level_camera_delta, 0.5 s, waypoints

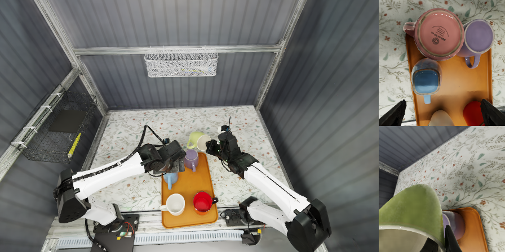R 89 677 443, -42 55 72, 81 58 4, 6. L -91 704 336, 13 92 36, 99 -16 3, 90. Camera 874, -1 77 64, 100 1 0

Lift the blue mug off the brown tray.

R500499500500500500494 L480518504506499519501
